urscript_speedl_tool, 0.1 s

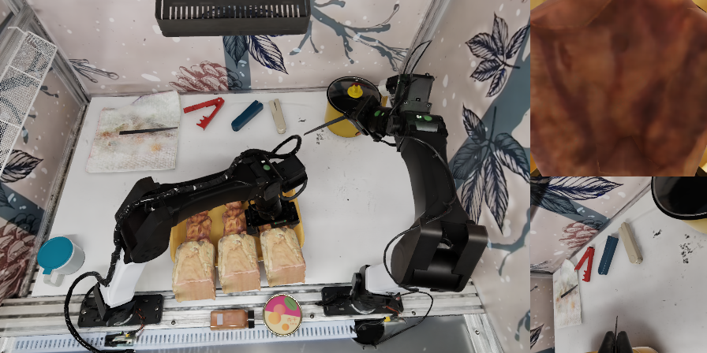R 215 619 540, -46 58 67, 68 72 -16, 1. L 30 801 303, 17 97 -19, 97 -13 20, 78. Camera 883, 1 86 50, 100 -1 0

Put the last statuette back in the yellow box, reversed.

speedl(in_tool([0.000, 0.000, 0.000, 0.00, 0.00, 0.00]), a=5) # right
rq_move(255) # right
speedl(in_tool([0.000, 0.000, 0.000, -0.03, 0.04, 0.00]), a=5) # left
rq_move(151) # left
